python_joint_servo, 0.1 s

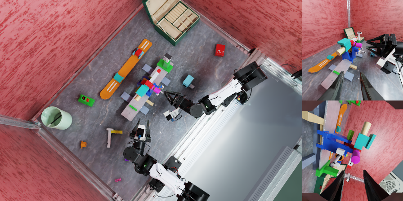R joints 72 93 37 45 66 -103, 260 -11 180, 99 9 -8, 3 41 91, 40. L joints 7 56 19 19 66 16, 256 178 189, 49 -86 -14, -87 -49 0, 34. Camera 149 255 1323, 13 -16 -98, -77 -64 0
right.servo_j([1.257, 1.621, 0.646, 0.780, 1.146, -1.792])
right.gripper.move(0.040)
left.servo_j([0.124, 0.986, 0.334, 0.335, 1.153, 0.279])
left.gripper.move(0.034)

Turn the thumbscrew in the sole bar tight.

right.servo_j([1.247, 1.714, 0.667, 0.965, 1.178, -1.887])
right.gripper.move(0.041)
